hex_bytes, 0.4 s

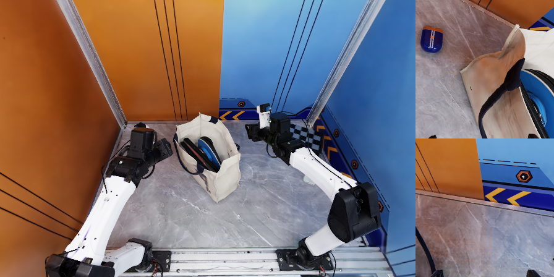R 195 617 604, -32 41 86, 95 10 30, 62. L -184 598 464, 12 63 77, 89 -41 21, 61. Camera 879, -1 76 65, 100 1 0

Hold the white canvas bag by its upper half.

82B56C77392A7A07C65C88209CC88479673A7025FF
